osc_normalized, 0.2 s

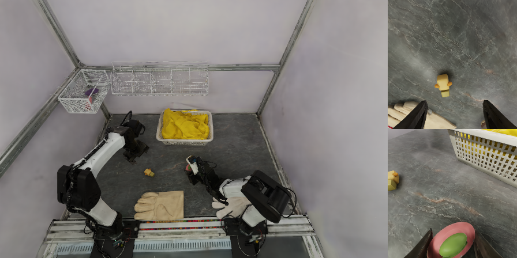R 273 -37 57, 64 59 -48, 65 -75 -5, 49. L 315 225 124, 10 -4 -99, 78 -61 11, 70. Camera -111 -43 879, 63 -3 -77, -3 -100 1

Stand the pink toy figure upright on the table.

[0.043, -0.026, -0.158, -0.006, -0.020, -0.012, 0.85, -0.097, -0.073, -0.123, -0.004, 0.113, 0.063, -0.55]
